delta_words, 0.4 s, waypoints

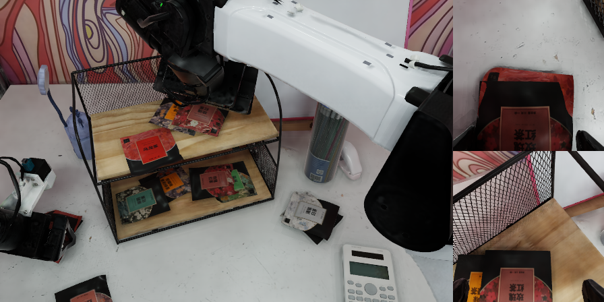R -28 353 479, 9 77 64, 96 12 -27, 93. L -313 551 343, 16 88 45, 97 -6 -22, 79. Camera 572, -1 71 70, 100 2 0

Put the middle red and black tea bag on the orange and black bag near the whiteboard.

R left 1 down 2 near 1 tipaway 0 open 1 L right 2 up 1 away 1 tipaway 0 open 15
